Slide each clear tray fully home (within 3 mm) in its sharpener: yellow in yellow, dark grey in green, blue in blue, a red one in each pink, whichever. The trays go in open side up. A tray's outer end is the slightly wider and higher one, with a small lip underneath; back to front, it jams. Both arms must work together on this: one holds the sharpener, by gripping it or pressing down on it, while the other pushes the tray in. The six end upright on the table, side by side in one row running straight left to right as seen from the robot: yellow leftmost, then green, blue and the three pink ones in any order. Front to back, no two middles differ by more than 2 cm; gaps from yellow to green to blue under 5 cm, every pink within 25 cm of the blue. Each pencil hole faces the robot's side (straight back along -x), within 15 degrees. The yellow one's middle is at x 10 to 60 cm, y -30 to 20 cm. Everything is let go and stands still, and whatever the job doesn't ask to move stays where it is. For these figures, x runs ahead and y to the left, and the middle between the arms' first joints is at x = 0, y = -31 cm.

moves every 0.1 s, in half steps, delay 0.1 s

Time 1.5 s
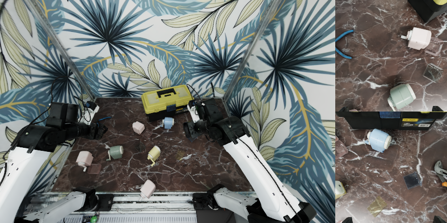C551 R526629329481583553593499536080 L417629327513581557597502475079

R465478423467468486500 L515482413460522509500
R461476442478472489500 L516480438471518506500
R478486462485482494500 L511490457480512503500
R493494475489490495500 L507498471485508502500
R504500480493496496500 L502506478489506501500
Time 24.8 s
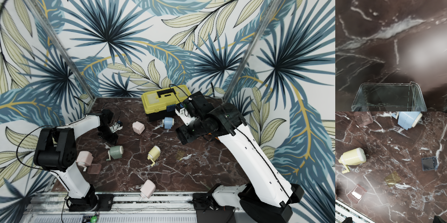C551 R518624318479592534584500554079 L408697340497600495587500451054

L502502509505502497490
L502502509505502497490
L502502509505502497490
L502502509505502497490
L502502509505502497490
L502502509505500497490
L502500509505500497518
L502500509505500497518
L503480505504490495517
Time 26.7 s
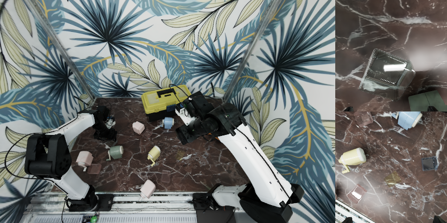C551 R518624318479592534584500554079 L409685338501600497600498492071

L512446487503450488500
L510452486501450488500
L511456484501450490500
L511458483501450490500
L511458483501450490500
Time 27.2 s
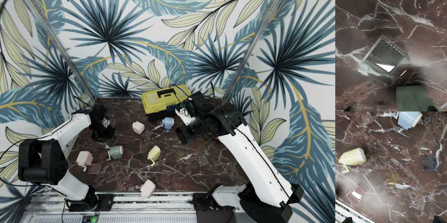C551 R518624318479592534584500554079 L409680336506600499598495520071

L511462478499450489500
L511466476497450489500
L510472474495450488500
L510474472495450488500
L510476472493450488508
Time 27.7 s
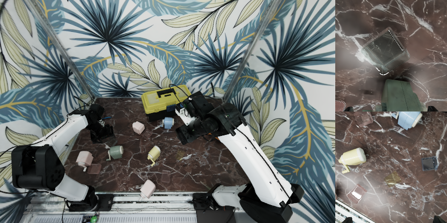C551 R518624318479592534584500554079 L411676334509600502588491546071

L510474472493450488508
L512476474493450488505
L510476474495450488500
L510478474493450488500
L510478474493450488500
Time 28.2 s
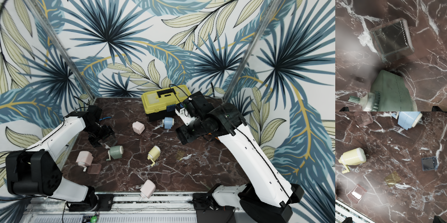C551 R518624318479592534584500554079 L412675331513599503571488569079

L511480476493450488500
L512480474493450488500
L512480474493450488500
L511480476493450488500
L511482478491452487500
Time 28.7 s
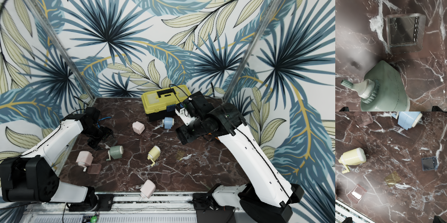C551 R518624318479592534584500554079 L413673328517598504549488586079

L511484478491452487500
L511484478491452487500
L511484476491452487500
L511484478491450487500
L510486480491450487500
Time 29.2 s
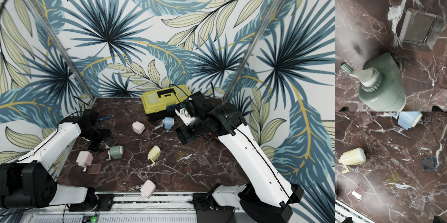C551 R518624318479592534584500554079 L414673325521598504523491597079

L511486483491452487500
L511486483491452487500
L511486484493454488500
L511488484493456488500
L511488484493462488500
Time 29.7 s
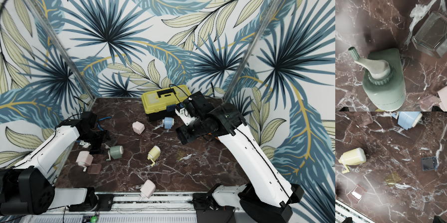C551 R518624318479592534584500554079 L415673322524597505496496600079

L508488486495470490500
L508488488497478491500
L507488492500486494500
L506486493500492494500
L506486495502494494500
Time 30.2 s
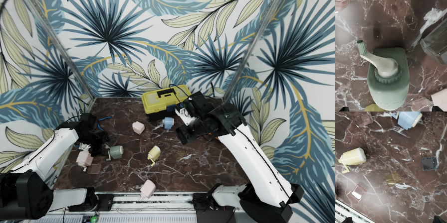C551 R518624318479592534584500554079 L415674320526596506482499598079

L506486495502496494500
L506486495501496496500
L506488495
L504492495
L502496494
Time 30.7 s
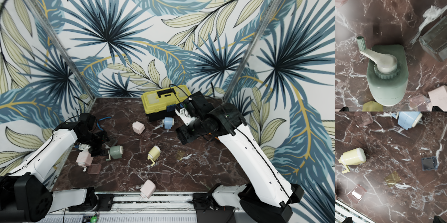C551 R518624318479592534584500554079 L416672321527596508480498598079

L502498494
L501498496
hold
hold
hold
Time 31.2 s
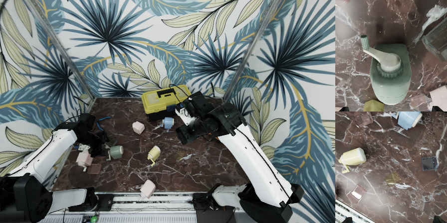C551 R518624318479592534584500554079 L416672320528596507480499598079

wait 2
L506520514504498499500
L513542525509496498500
L520564523509496498500
L526576518
L523568515502498499500
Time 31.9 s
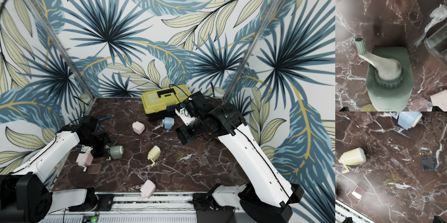C551 R518624318479592534584500554079 L418677320528596508478498598079

L518560516
L511546512500500500500
L508538507
L505526504
L504520499498502501500
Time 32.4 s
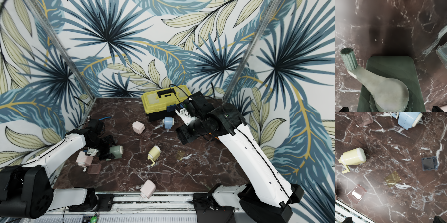C551 R518624318479592534584500554079 L420685321529595508478498597079

L504516499
L502516501
L502514501
L502514501
L502514501499500502460
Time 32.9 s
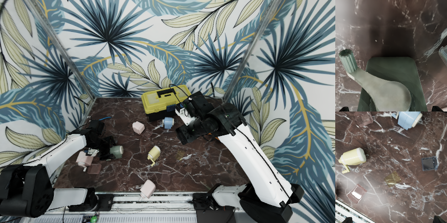C551 R518624318479592534584500554079 L421686321529595508478499598079

L502514501499500502460
L500510500499500502460
L498510499499500502460
L498510499499500502460
L500510500499500502460
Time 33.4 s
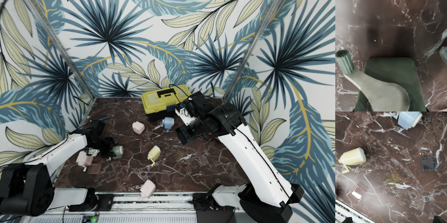C551 R518624318479592534584500554079 L421687321529595508478499598055

L498488491496502501490
L498466485491504502490
L491428489491516502490
L485392494489528501490
L475394522496538499490
L465418533497542497490
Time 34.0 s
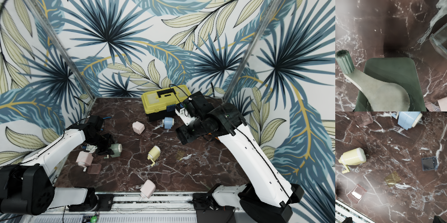C551 R518624318479592534584500554079 L420677323528596505485500599055

L463450527495540496490
L459466532497544497490
L457468539499546496490
L461472539501540496490
L456480541501540496490
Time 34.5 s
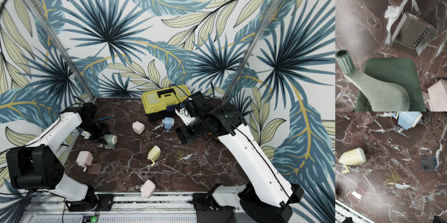C551 R518624318479592534584500554079 L412671334527596498507500600055

L451486538501542496490
L453488532499536498490
L444496533501538498490
L441502530500540500490
L444502527500536500490
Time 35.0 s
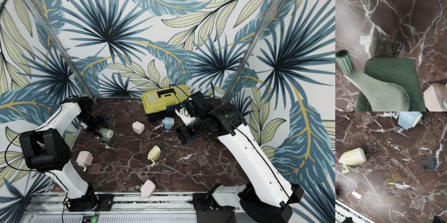C551 R518624318479592534584500554079 L403672344528596493527499596055

L440512526500536500490
L439518524500534500490
L442518520500532500490
L445522515500524500490
L456518508498518499490
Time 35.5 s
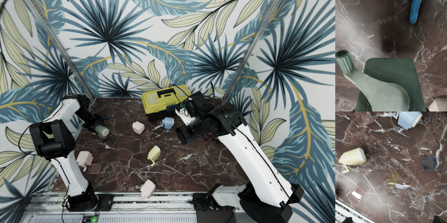C551 R518624318479592534584500554079 L393679352526596489544499590055

L465512504498512499490
L475510501498508499490
L484508497
L488506499
L488508499
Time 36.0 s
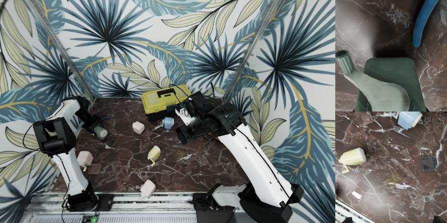C551 R518624318479592534584500554079 L389684354526596486549499587055

L489512495
L490512493
L490512493
L489510495
L489512495
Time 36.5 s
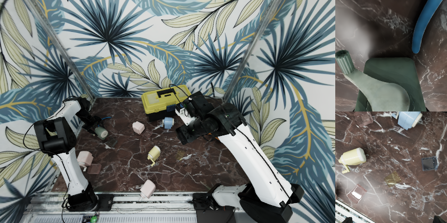C551 R518624318479592534584500554079 L389687354525596487550499587055

L489516495
L489514495
L491514495
L491514495
L491514495
L491514495
L489514495
L489514495
L491514495
R478506518507498504500 L491514495
R454512536512494508500 L491514495
R445514546516492511500 L491514495
R432514555517492513500 L491514495
R424514561521492514500 L489514495
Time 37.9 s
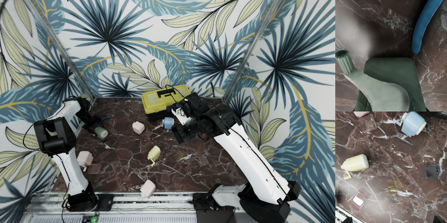C551 R513626321475590536583500556079 L389687354526596487550499587055

R414514564522490517500 L489514495
R433510551519494514500 L491514495
R431512548519494514500 L491514495
R424516544519492514500 L489514495
R420524543517490513500 L491514495
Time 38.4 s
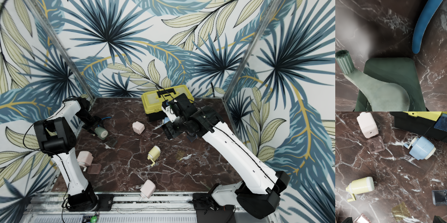C551 R501630329467584543579500561079 L389687354526596487550499587055

R414530545517490513500 L491514495
R412530545518490516500 L489514495
R415524540518490516500 L491514495
R414524537520490518500 L491514495
R410524536520490518500 L491514495
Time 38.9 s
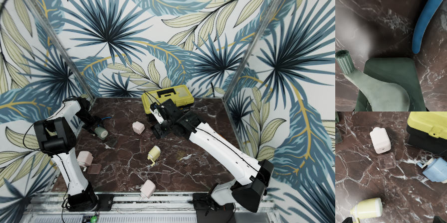C551 R487638335459579545575501566079 L389687354526596487550499587055

R413524533518490518500 L491514495
R410528530518490518500 L491514495
R409528525520490518500 L491514495
R412526522520490518500 L491514495
R411528519520490518500 L491514495
